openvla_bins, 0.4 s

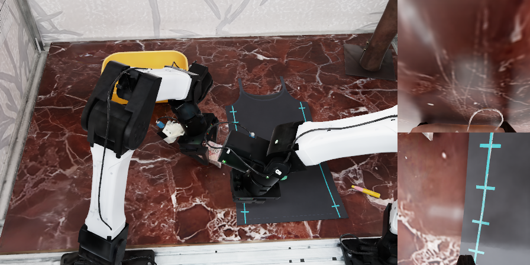R 102 146 939, -20 47 86, 98 4 21, 1. L 24 47 1059, 35 67 66, 35 -74 57, 60. Camera 883, 0 -61 -79

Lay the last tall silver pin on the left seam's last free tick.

127 133 135 127 128 129 0 129 129 128 128 128 128 114
